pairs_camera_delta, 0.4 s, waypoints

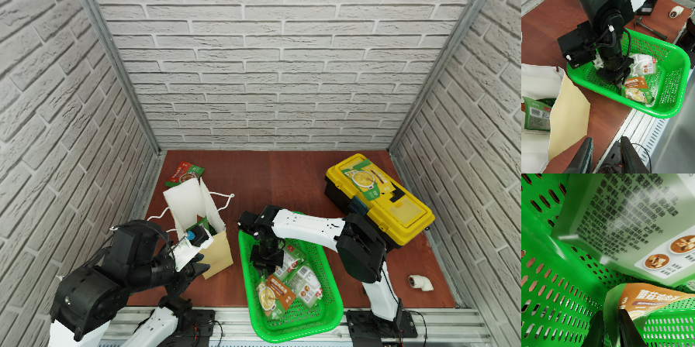R 12 328 802, -10 88 46, 98 16 -8, 12. L -139 211 579, 58 14 80, 57 63 -53, 24. Camera 883, 0 -63 -78

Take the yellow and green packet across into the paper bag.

R: position x=+9 y=-72 z=-74 rotation rx=+3.9 ry=-3.7 rz=+3.6 grip=-11 | L: position x=+0 y=+0 z=+0 grip=+1
